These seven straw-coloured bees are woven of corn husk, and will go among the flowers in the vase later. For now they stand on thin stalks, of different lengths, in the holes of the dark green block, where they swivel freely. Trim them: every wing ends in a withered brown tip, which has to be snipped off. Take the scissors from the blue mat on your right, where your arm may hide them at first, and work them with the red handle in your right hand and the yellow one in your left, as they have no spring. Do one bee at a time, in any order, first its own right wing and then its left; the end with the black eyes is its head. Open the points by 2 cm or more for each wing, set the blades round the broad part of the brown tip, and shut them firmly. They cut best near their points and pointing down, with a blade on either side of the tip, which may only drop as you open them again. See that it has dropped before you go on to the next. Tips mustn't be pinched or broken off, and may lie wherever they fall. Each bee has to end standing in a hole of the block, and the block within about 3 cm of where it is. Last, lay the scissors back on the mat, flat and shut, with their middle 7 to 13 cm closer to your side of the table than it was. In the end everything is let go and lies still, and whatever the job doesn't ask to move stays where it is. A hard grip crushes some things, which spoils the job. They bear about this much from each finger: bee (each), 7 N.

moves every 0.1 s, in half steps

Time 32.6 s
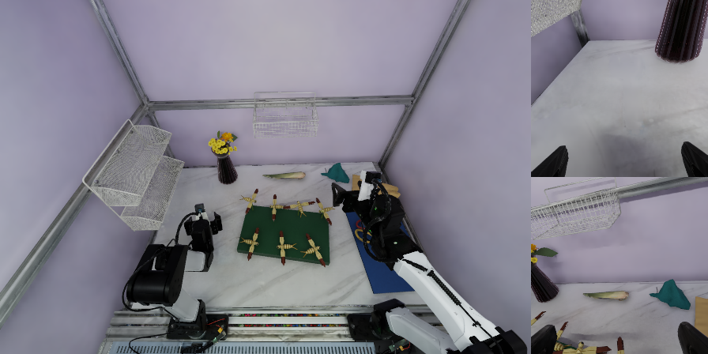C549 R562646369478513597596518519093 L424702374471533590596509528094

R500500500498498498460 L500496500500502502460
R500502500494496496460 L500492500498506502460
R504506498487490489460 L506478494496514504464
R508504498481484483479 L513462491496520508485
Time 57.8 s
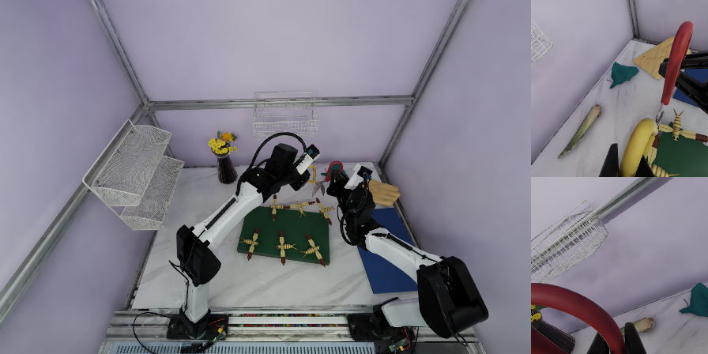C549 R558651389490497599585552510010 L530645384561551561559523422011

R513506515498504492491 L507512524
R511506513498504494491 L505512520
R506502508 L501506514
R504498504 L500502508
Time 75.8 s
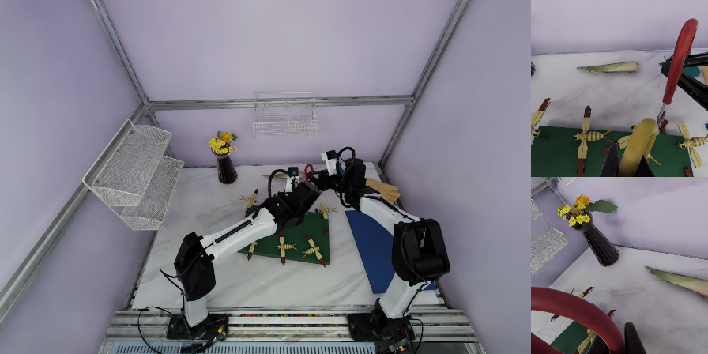C549 R536667398424528559564546562010 L518663373508554583600494494011

R494504494502494500491 L498502498492504500490
R494504494502494500491 L498502498494504500490
R494504494 L498502496494502498490
R494504494 L498502496494502498490
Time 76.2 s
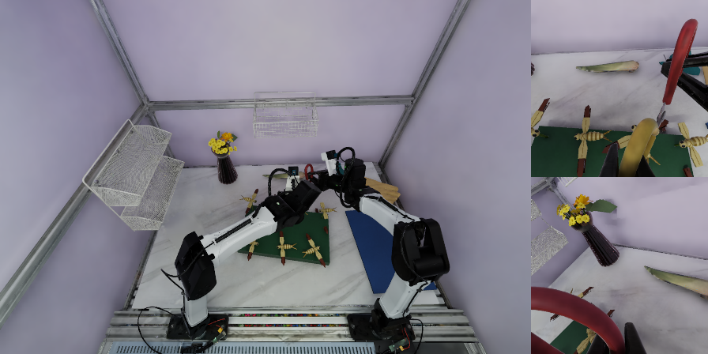C549 R536667398424527559564546562010 L518663374509555583600494494011

R494504494 L498502496
R494504494 L498502496
R496504494 L500504496
R496504496 L500504496
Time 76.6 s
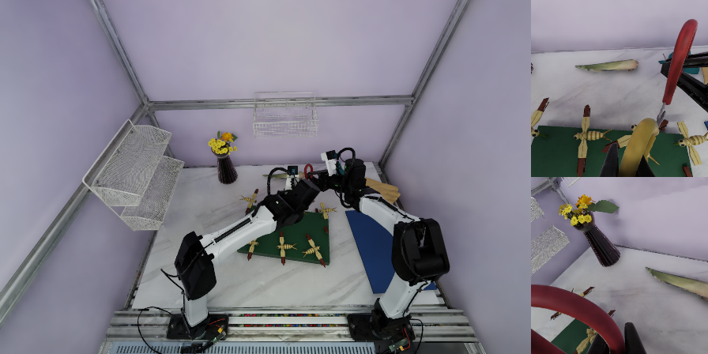C549 R535667398423527558563544563010 L518663374509556582600493493011

R496506496 L500502494
R496506496 L498502496
R496504498 L498502496
R496504498
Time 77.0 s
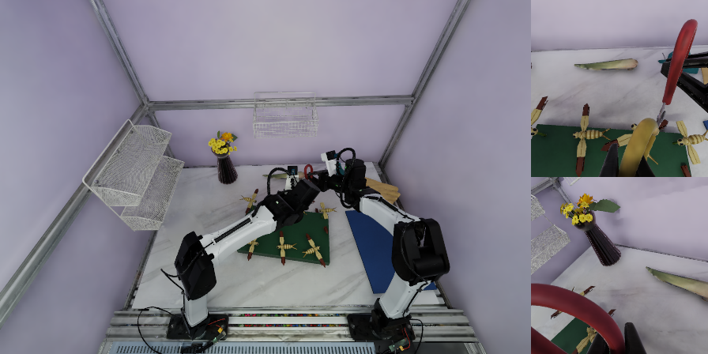C549 R535667398423526558563544564010 L518663374510557582599492494011

R496504498
R498504498
R498504500
R498504500
R498504500
hold
R497500488502498498491 L500496492496502506490
R493498478506498494491 L501492488491504510490
R494498470506498494491 L501492482489504511490
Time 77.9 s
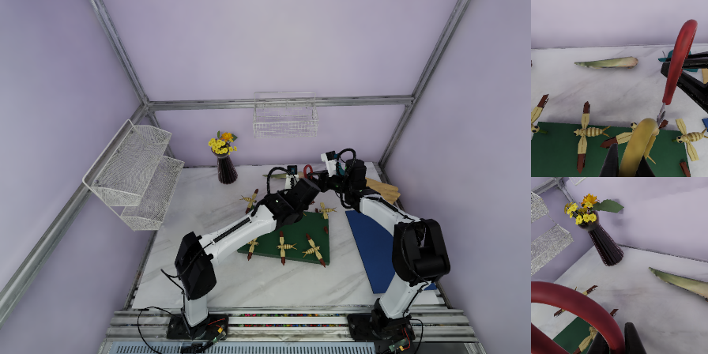C549 R535666396422525557561544566010 L518662373510559580599492493011

R498502468506500492491 L501496478491504512490
R502506466504500492491 L505502474495502510490
R504506466505500490491 L506504472497500510490
R503508474500502494491 L501504478502498508490
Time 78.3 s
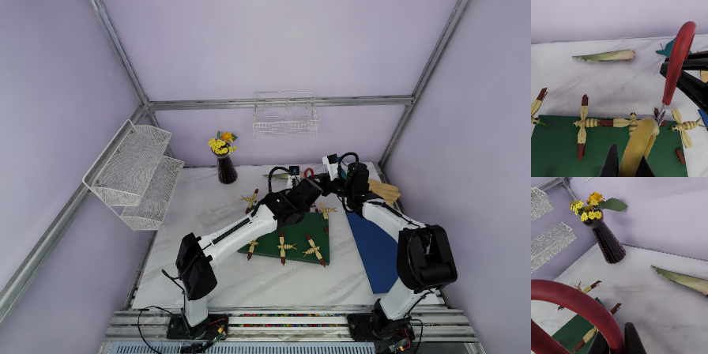C549 R535666392421525556561542567010 L518662369510562578599493492011

R501508482 L497504484504498506490
R501496488506502492491 L502494498499502510490
R498476492517502487491 L509476513497504514490
R489464483523494487491 L519472521497508514490
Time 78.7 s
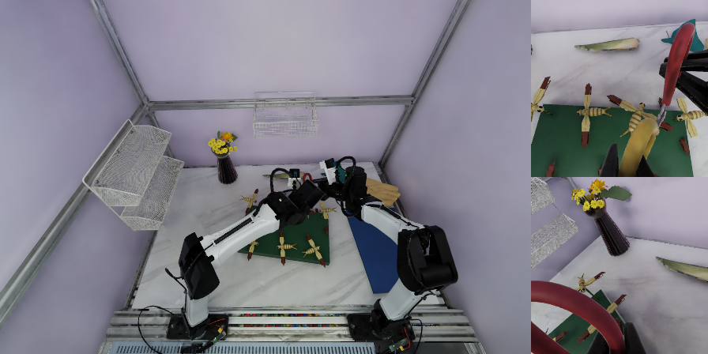C549 R534670389420528554560544567010 L518663367507567574600497493011

R477458475529488488491 L531480524497510510490
R464450462533480488491 L535486524502510502490
R451444451537472490491 L541490526504512498490
R449444451537470490491 L539490524506512496490
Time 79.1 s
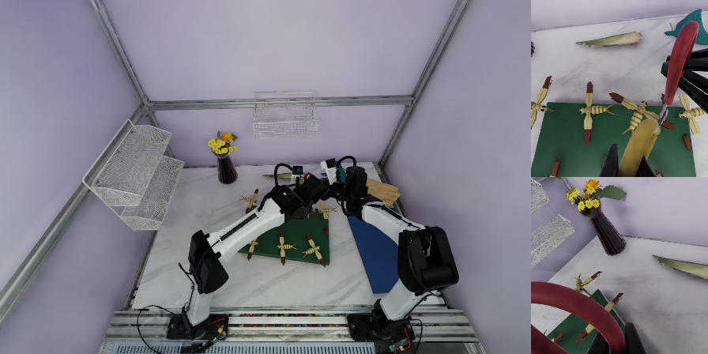C549 R535670390422529555562544565010 L519663368504571571600501493011

R451444451539470490491 L539490524508512494490
R451442451539470490491 L539490524508512494490
R451442451539470492491 L539490524510512495490
R464450464533478492491 L531488518512510495490
R477456477529486492491 L521486513514508495490
R491462489525492491491 L512486507516506495490
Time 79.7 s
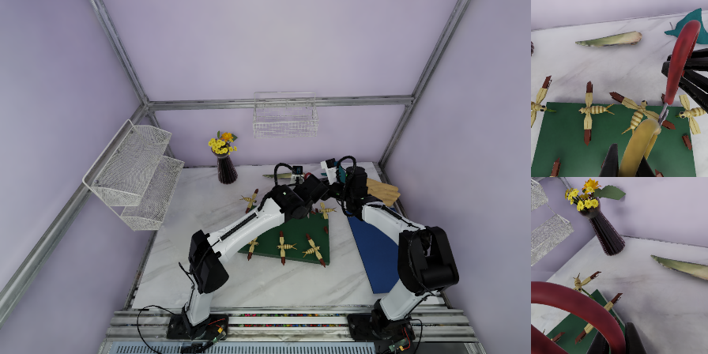C549 R535670390422529556563543565010 L518663368505570571600500493011

R502470500518498493491 L502482502518504495490
R508472506506502502491 L502484496529500490490
R515472513495506510491 L498486492537496482490
R505454510495506510491 L494462496533494486490
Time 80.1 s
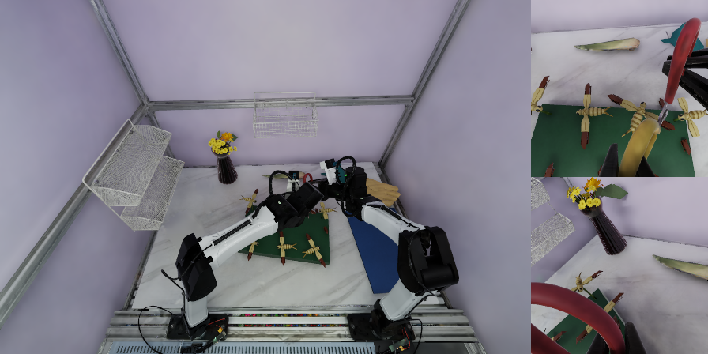C549 R534670389421529554562545565010 L517665366509565576600495493011

R499432512498506508491 L492436502525496491490
R491400514505504512491 L492400506522494503490
R483378513509502521491 L486376505523492511490
R465394522511500525491 L467392510523490517490
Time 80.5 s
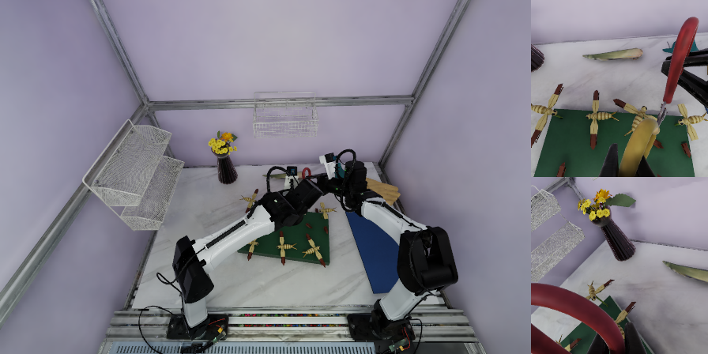C549 R531662390418525552557549566010 L514656366505562578600499494011

R456424528513500523491 L459424516523490519490
R452450531511502521491 L457448522521490517490
R466460528509504517491 L467458518519492513490
R472454528509506517491 L471456518519492511490
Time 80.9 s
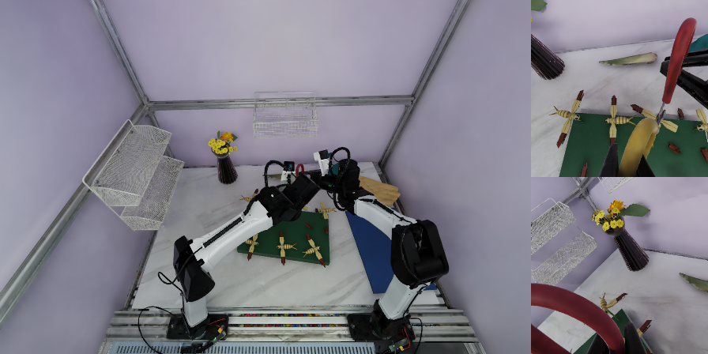C549 R524660392415517550550553568010 L509653368498561580600507497011

R478450527511506515491 L475452519524494509490
R476450529511506515491 L473452518522494507490
R479452525511506515491 L475454517522494507490
R483450523509506513491 L479454515522494505490
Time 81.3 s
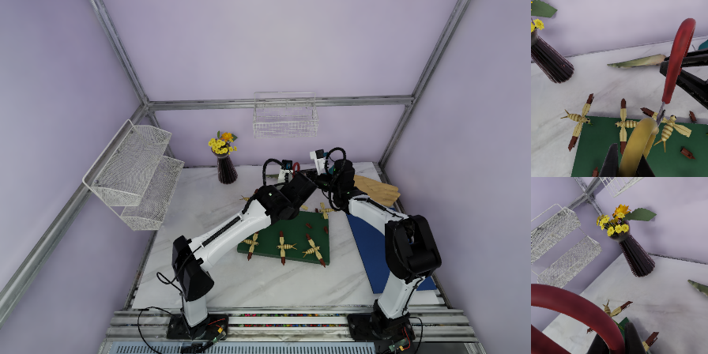C549 R520660394413512548547554570010 L506653370494559580599512499011

R489452521509508513491 L481456513522494503490
R489452521509508511491 L483456513522496503490
R489452521509508511491 L483456513520496503490
R489452521509508511491 L483456513520494503490
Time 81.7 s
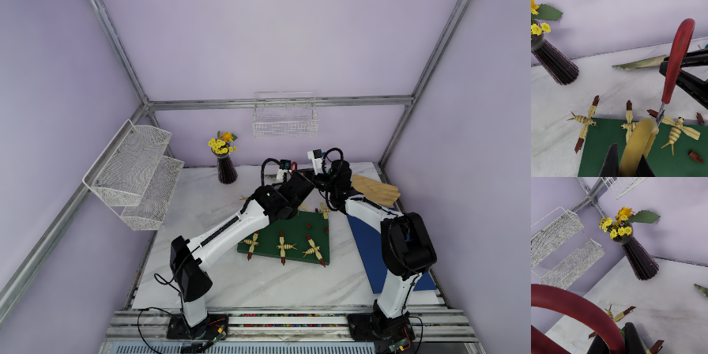C549 R517660395413510548545555571010 L503653370492558581599515500011

R493452520509508511491 L487456511520496503490
R499452518508508508491 L489456509520496501490
R501452516508508506491 L494458508520496499490
R503454516508508506491 L494458508518496497490
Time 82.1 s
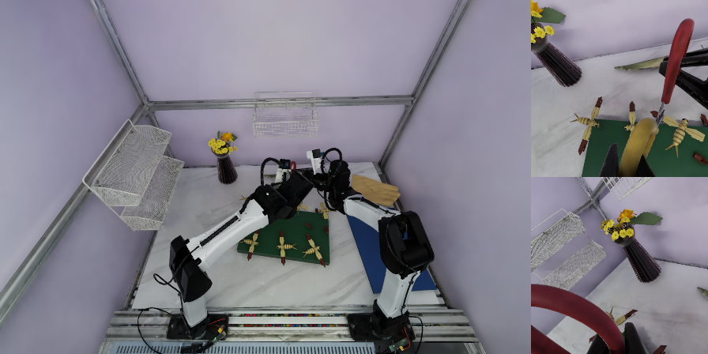C549 R517660396412508547544555571010 L503653371491557581599516500011

R503454514508508506491 L494458506518496499490
R503456514508508506491 L496460506518496497490
R503460512508508504491 L496464506516496497490
R505470510506508502491 L498472504512494497490
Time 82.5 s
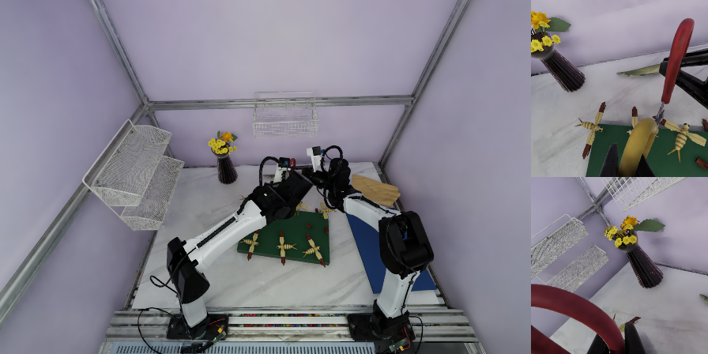C549 R516656397412505548543554572010 L502649371490554584598517500011

R508482508504508502491 L500482504508496496490
R508490506502508500491 L502488504506496496490
R508492506500506500491 L502492504504496496490
R508496504500506500491 L502494502504496496490
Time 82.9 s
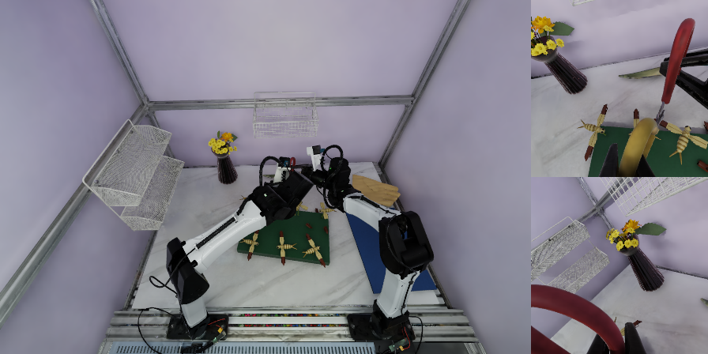C549 R516655397412504548542554573010 L502648371490552585598518501011

R506496504 L502494502504496496490
R506498502 L502494504502496496490
R506498502 L502496504502498494490
R506500502 L502496504502498494490
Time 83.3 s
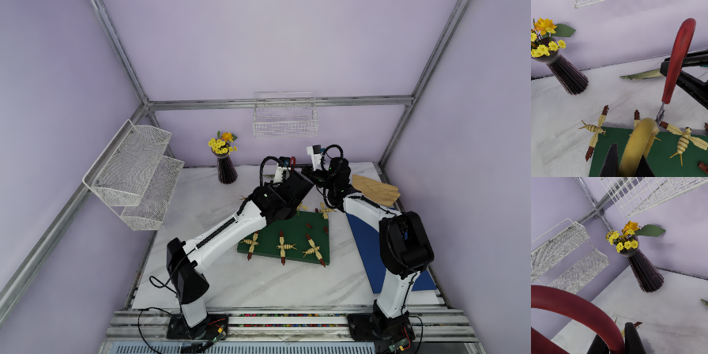C549 R516654397413504549543554572010 L502648371489551585598518502011

R504502502 L502498504
R504502502
R502502502
hold
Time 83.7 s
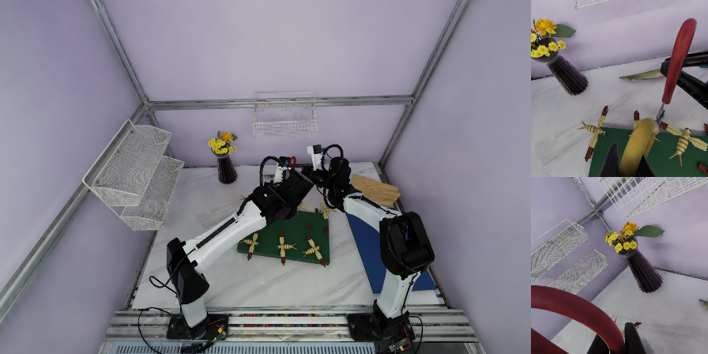C549 R516654397413504550544554572010 L502648371489551585598518502011

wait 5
R504506502 L506504504500502498490
R508510502500502500491 L510510507
R516526507502506502491 L515524513502508502490
R525540511502512504491 L523536519502514504490
R527554512504510506491 L523552521502514504490
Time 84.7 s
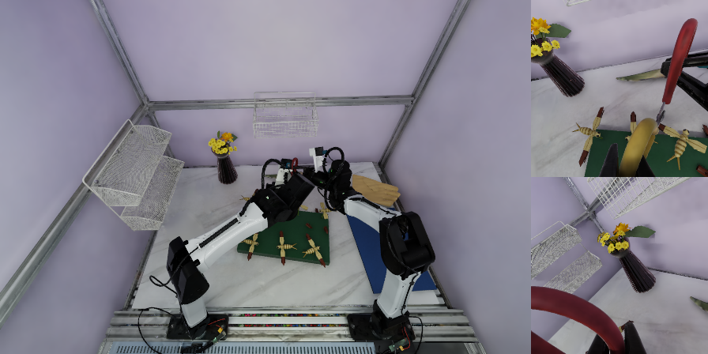C549 R519658399416504555548554569010 L504651373491550586598518500011

R519558511504506506491 L517556519502514506490
R508548506508500504491 L511544517498510508490
R498536500510496503491 L505532514491508510490
R494518494512496499491 L503514512489508509490
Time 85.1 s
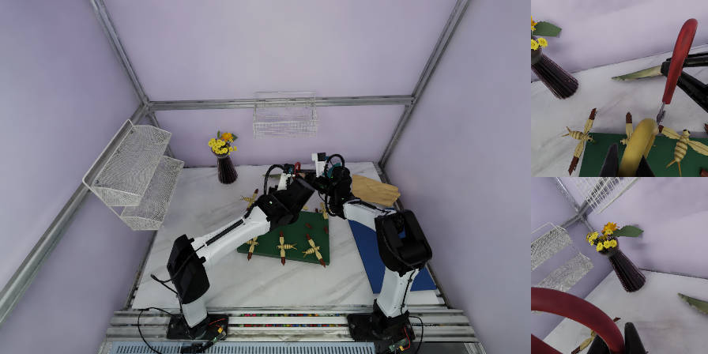C549 R521663400419503559551553568010 L506657375492549587598520497011

R490514491512494497491 L503510510485506511490
R487510487519492491491 L505504512479506515490
R483506483523492485491 L507502516473506516490
R468498468527486488491 L513512515473506514490
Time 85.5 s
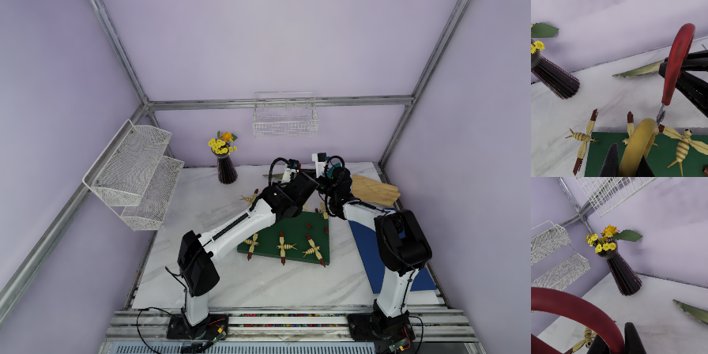C549 R522663400420501560553546571010 L508656377490554583597525495011

R455492451527478490491 L515520511475506509490
R445480439524472493491 L518528507480508505490
R438470428524464495491 L526532507484508499490
R442470431520464497491 L526532505486508497490
